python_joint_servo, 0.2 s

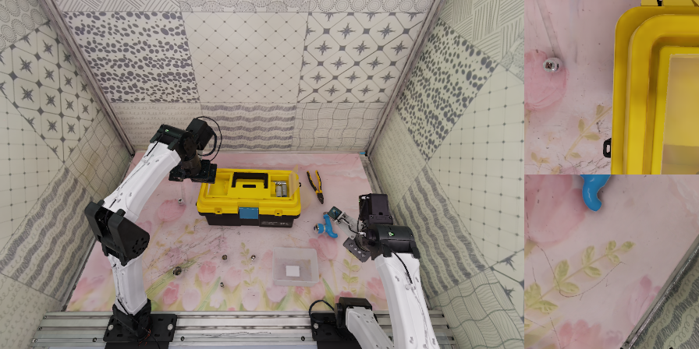R joints -2 50 58 -72 11 -50, 186 -344 196, 42 -20 -89, 60 -68 44, 54. L joints -26 113 125 -88 -13 -22, 386 161 232, 29 8 -95, -2 -100 -9, 91. Camera -140 -52 873, 65 -1 -76, 0 -100 0
right.servo_j([-0.040, 0.870, 1.010, -1.254, 0.190, -0.868])
right.gripper.move(0.054)
left.servo_j([-0.456, 1.980, 2.179, -1.529, -0.224, -0.390])
left.gripper.move(0.091)

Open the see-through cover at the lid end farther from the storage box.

left.servo_j([-0.426, 1.947, 2.163, -1.547, -0.220, -0.340])
left.gripper.move(0.092)
